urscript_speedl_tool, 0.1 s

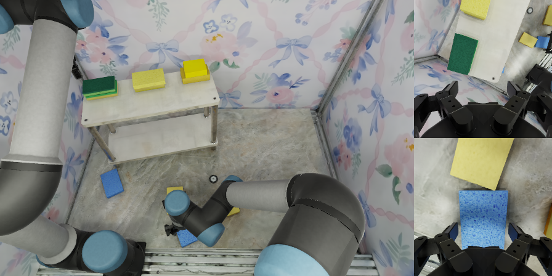R -106 1013 272, 0 100 0, 91 0 41, 85. L -417 507 620, 0 100 0, 50 0 -87, 85. Camera 1034, -2 82 57, 100 2 0

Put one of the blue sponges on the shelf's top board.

speedl(in_tool([0.005, -0.002, 0.012, 0.00, 0.00, 0.00]), a=5) # right
rq_move(0) # right
speedl(in_tool([0.000, 0.000, 0.000, 0.00, 0.00, 0.00]), a=5) # left
rq_move(1) # left
